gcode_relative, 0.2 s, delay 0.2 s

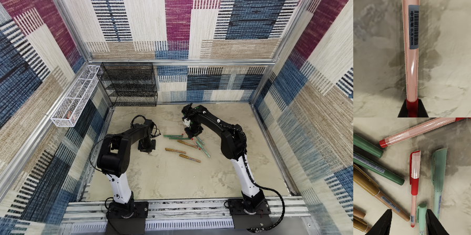R 397 -53 55, 1 1 -100, 48 -88 -1, 41. L 319 229 18, 0 0 -100, 0 -100 0, 9. Camera -119 58 888, 63 -1 -78, -3 -100 -1

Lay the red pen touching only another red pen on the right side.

T1 G91 G1 X0.3 Y0.0 Z-0.2 A0.1 B-0.1 C0.0 S41.7
T2 G91 G1 X0.0 Y0.0 Z0.0 A0.0 B0.0 C0.0 S0.0
